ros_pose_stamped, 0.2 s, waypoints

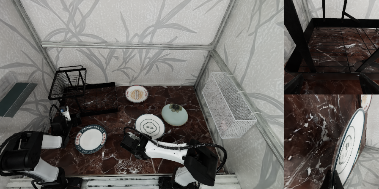R 226 -138 98, 70 -21 -68, 62 -29 73, 5. L 386 348 90, 92 15 -37, 18 -98 4, 95. Camera -136 -85 902, 66 -3 -75, -2 -100 3
right_pose: {position: {x: 0.2259, y: -0.1377, z: 0.0976}, orientation: {x: 0.762, y: 0.509, z: 0.255, w: 0.310}}
right_gripper: {position: 0.0049}
left_pose: {position: {x: 0.3855, y: 0.3478, z: 0.0900}, orientation: {x: -0.824, y: -0.085, z: -0.560, w: 0.034}}
left_gripper: {position: 0.0948}

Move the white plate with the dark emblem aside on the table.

right_pose: {position: {x: 0.2413, y: -0.1185, z: 0.1197}, orientation: {x: 0.648, y: 0.608, z: 0.343, w: 0.305}}
right_gripper: {position: 0.0000}
left_pose: {position: {x: 0.3855, y: 0.3479, z: 0.0901}, orientation: {x: -0.824, y: -0.085, z: -0.560, w: 0.034}}
